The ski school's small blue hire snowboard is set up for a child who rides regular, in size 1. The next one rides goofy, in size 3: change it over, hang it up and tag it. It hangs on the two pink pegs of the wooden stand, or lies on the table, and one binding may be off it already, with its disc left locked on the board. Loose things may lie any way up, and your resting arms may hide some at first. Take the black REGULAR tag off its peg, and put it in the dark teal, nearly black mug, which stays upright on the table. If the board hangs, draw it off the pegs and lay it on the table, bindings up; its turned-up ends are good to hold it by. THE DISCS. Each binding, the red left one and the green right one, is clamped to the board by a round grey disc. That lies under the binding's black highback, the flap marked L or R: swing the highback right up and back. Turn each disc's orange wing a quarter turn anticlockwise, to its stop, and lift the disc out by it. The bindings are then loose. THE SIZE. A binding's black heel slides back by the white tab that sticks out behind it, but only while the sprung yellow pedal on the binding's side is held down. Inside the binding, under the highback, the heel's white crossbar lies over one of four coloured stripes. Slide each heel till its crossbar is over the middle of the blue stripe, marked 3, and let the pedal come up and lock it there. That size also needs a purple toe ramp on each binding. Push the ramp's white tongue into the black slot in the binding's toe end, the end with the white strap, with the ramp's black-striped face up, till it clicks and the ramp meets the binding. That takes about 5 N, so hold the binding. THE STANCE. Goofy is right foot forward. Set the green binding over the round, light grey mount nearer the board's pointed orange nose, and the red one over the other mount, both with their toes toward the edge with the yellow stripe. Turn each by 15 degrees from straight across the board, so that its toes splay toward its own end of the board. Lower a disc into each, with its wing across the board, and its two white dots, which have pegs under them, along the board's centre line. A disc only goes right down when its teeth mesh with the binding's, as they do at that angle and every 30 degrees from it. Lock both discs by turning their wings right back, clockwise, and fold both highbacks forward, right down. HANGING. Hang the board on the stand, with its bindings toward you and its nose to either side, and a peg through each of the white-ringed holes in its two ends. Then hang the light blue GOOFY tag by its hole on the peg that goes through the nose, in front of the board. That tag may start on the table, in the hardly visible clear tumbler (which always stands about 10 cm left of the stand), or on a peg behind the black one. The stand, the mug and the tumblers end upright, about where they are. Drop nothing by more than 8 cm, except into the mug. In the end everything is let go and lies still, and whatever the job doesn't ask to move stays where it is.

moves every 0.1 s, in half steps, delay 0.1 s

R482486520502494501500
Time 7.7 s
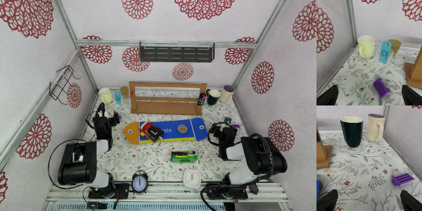C551 R604698376531531590595490471094 L419682385474523594596500527094

R463474540503490504500
R449460560506486505500
R455460554509488504500
R456464550506488505492
R452468550504486506492
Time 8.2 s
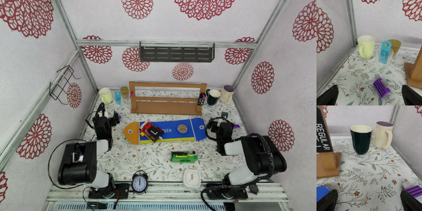C551 R598693383526529592597491476093 L419682385474523594596500527094

R441462563506482507495
R452470550504486506500
R453476548504486506486
R449474551503484508486
R440466560505482509492
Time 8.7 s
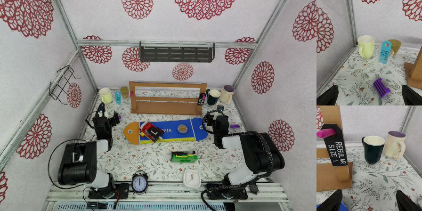C551 R591687393517527595598494484078 L419682385474523594596500527094

R449466551506484507500
R453472542504486506486
R461482537502488505486
R461482535502490505492
R465480532502490505500
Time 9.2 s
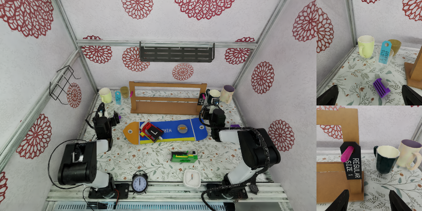C551 R583682402509524597600497491061 L419682385474523594596500527094

R469482527502492505500
R473484525503492504500
R474486521503494504500
R475488519503494504500
R475484519503494504500
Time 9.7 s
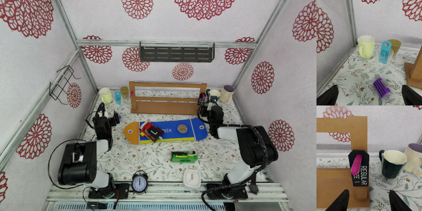C551 R580680406506524597600498495060 L419682385474523594596500527094

R476482522505494504500
R478484518503494504500
R482488514503494504500
R485492508
R487492509
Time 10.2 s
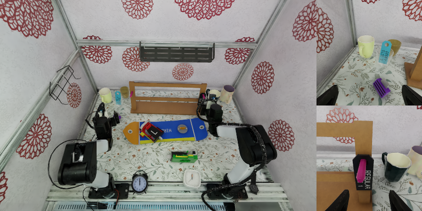C551 R578679407503524597600498497060 L419682385474523594596500527094

R488492507
R489492508
R490492506
R493492506
R495494502
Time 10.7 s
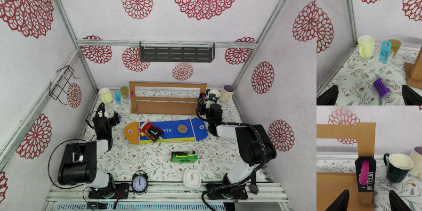C551 R577679408502523597600499498060 L419682385474523594596500527094

hold
hold
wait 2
R498510528513502502500
R494522555524502500500
R495520553524502500500
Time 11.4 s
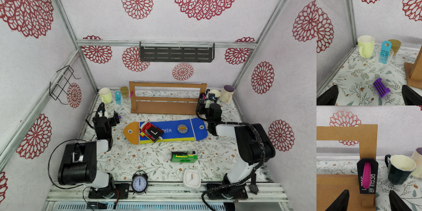C551 R576680411501521598600500499060 L419682385474523594596500527094

R498498541521502499500
R500460533521502501500
R501448540521502501500
R504472537513502500500
R509496524505502498500
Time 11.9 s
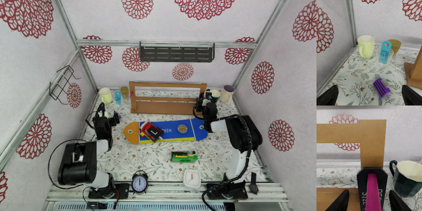C551 R574682420501513599600502499060 L419682385474523594596500527094

R511502514
R510500507
R509496504
R510498502
R511500501
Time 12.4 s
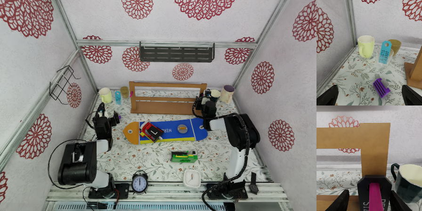C551 R574682422501512599600502499060 L419682385474523594596500527094

R511500501
R511500501
R508500502
R508500502
R506498501502502496465
R504496500501500498465
R503496499501500498481
R500498500500500500483
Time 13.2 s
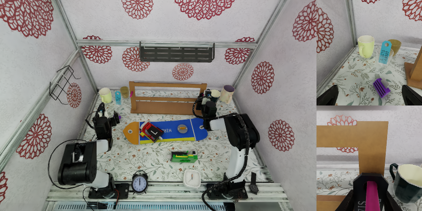C551 R575682422502512599600501498043 L419682385474523594596500527094

R500498500500500500483
R498498499500500500483
R500494491
R499490484
R499484455
R499476428
R496470410
R497470408
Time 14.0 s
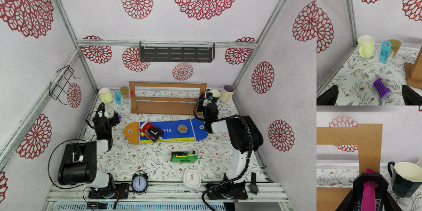C551 R575681416501512599600500499043 L419682385474523594596500527094

R497472408
R497472408
R530452437497502501490
R562438467492502498490
R575442505489500499490
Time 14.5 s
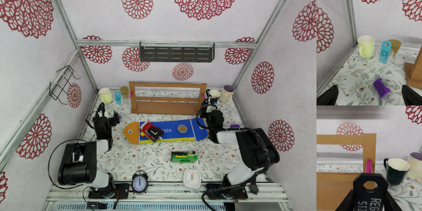C551 R577673401501511599600500499043 L419682385474523594596500527094

R572462530486498498490
R547482542483492499490
R533500551480490500490
R531514561480490500490
R529520565480492500490
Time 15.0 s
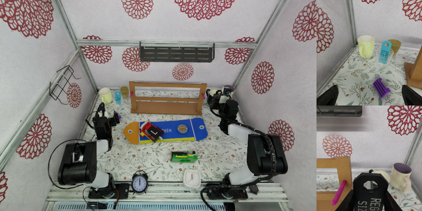C551 R593661408505512599600500495043 L419682385474523594596500527094

R526520567484492501490
R524516571487494500490
R521512572488494501490
R520516574488496501490
R519518573490496502490
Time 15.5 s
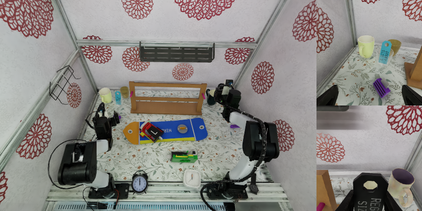C551 R600662424504517598600499496043 L419682385474523594596500527094

R516520569490496502490
R509522546490496502490
R506520538490496502490
R504516533493496501490
R504514537493496501490
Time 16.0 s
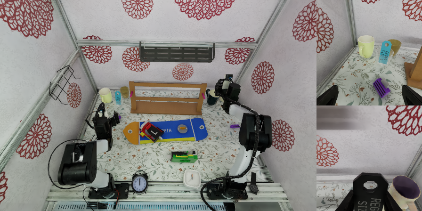C551 R604663436503519598600500497042 L419682385474523594596500527094

R505518531493498501490
R504518524493498501490
R502516519493498501490
R502514519495498502490
R502512519495498502490
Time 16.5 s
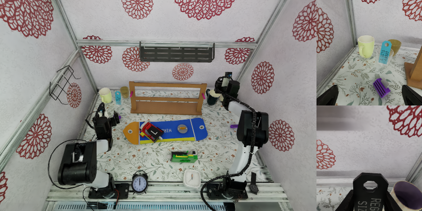C551 R605664442503520598600499497042 L419682385474523594596500527094

R502514519495498502490
R504514515493498501490
R502514510493498501490
R500512504495498502490
R497512501
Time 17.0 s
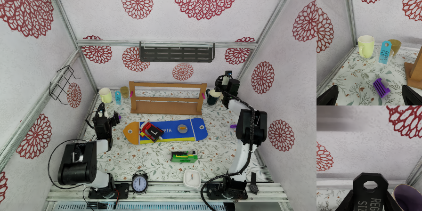C551 R606664445503520598600499497042 L419682385474523594596500527094

R497512501
R497512501
R497512501
R497512501
R497508501
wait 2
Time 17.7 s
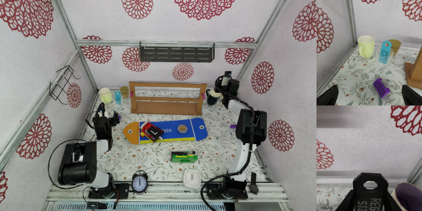C551 R606666445502522597600500498042 L419682385474523594596500527094

hold
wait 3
R501520503 L524510491485502495500
R502540505 L548520483472506489500
R502560505 L567526474461506484500
R501574503 L573528473456506481500
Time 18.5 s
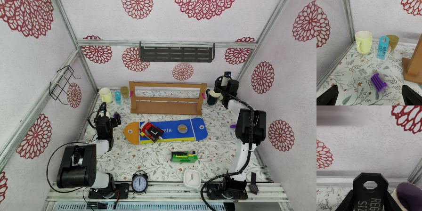C551 R606668446501523597600500499042 L423683383477530593597500524094

R501580498 L569544466447504481500
R500578496 L564556459441502481500
R500550496 L564560453438502482486
R500522496 L566556449440502482486
R499498497507500499523 L567552448442502483476
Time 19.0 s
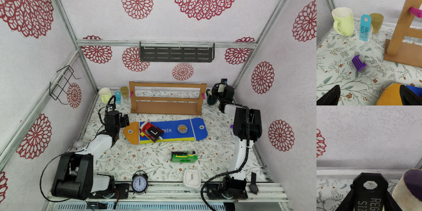C551 R606683446501525597600500498042 L439687380489555583598495517084

R499492497507500499523 L567554448442502483483
R498500495503500499518 L567558448440502482475
R498506495 L568558446438502482484
R500504496 L570554445438504482476
L571548443440504482483
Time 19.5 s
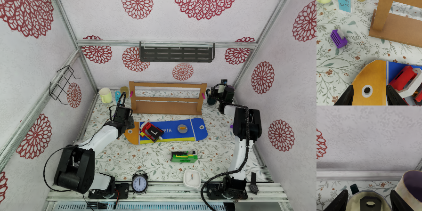C551 R606683446501522598600500499064 L453693375499578563598489515045

R500478478 L564544444446504483475
R499458455 L555538444451504486483
R500432436 L548534450455502488491
R501418452 L535524459464502492500
R484410459503496499500 L535522463466502493484
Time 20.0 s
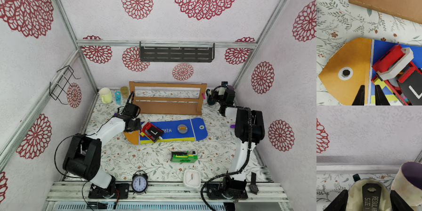C551 R605681439502525597600500498064 L465699369510591540597483514016

R467426462494490499500 L537522460464502492484
R450442452482486500500 L546524460462504491500
R456458462484488501500 L535520463468502494500
R446458459483486499500 L520514467475500497500
R439464456480484500500 L505508471482498500500
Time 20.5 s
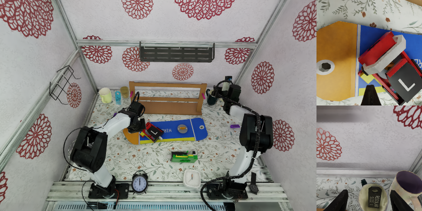C551 R602666433498524597600501502064 L473702367517595527597479514000

R434458447477482498500 L500506478486498502500
R447456457483486499500 L500506482488500501500
R444454454484484497500 L499506484490500502500
R441454452482484496500 L500506487492500503500
R430452442480480495500 L499506488495500502500
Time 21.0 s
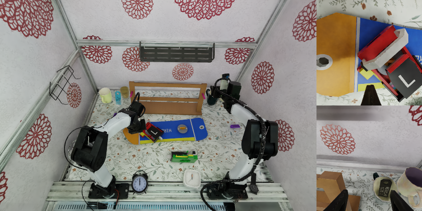C551 R592661425490535593600502510064 L473702365517596522597479515000

R440450454486484496500 L501502494
R438456449486482496500
R436470443483482494500
R425476434478478494500
R439472447485482495500
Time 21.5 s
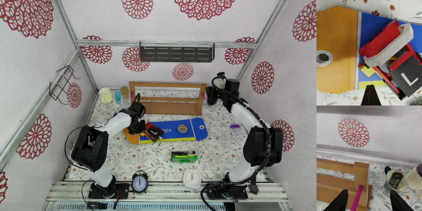C551 R581656417482544588598502519064 L473703363516597520597480516000

R439472442487482494495
R438478440486482493495
R427482430481478493500
R441482443486482493500
R443484442486484493500
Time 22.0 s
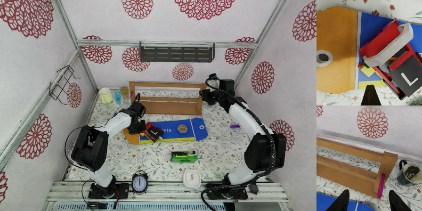C551 R568655407473553580595502530060 L473703363516597520597480516000

R441490437484482492500
R431492430482480491500
R448486442488484492500
R452490442489486490494
R453498440489486490494
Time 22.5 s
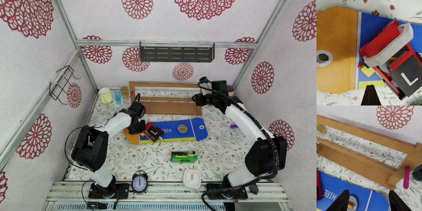C551 R556657398466562571591503541059 L473703363516597520597480516000

R441506432486482487500
R453502445489486490500
R458512445488488488495
R459518443488488488495
R447526435486484487500
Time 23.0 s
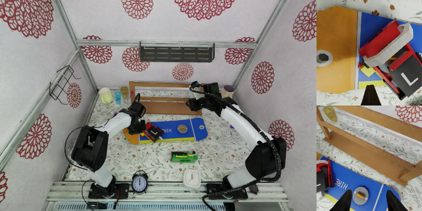C551 R545660390462568563587503549052 L473703363516597520597480516000

R462522444487488490500
R465530443485490489500
R463534443486490487500
R452544433483486485500
R464536445485490489500
